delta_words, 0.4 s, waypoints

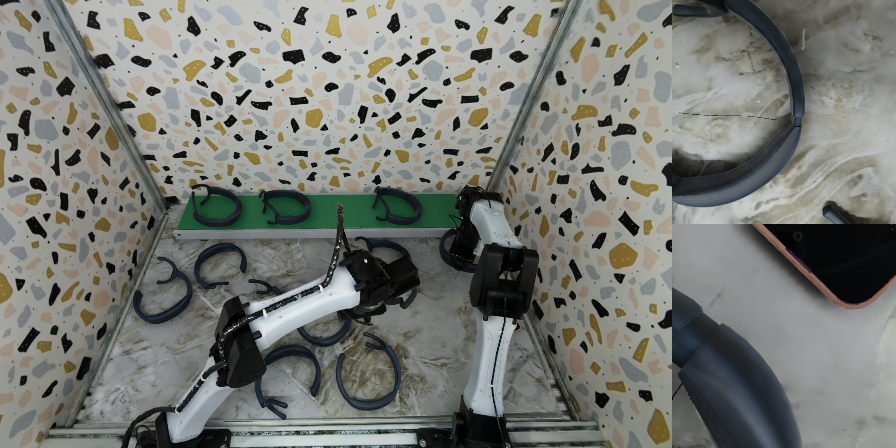R 358 805 583, 6 100 -4, -49 0 -87, 20. L 44 729 403, -11 92 37, 98 3 22, 53. Camera 876, 0 74 68, 100 0 0

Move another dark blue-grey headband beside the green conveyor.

R right 9 down 23 away 1 tipnear 1 cw 2 tipright 1 close 20 L left 8 down 8 away 1 ccw 1 tipleft 4 open 1
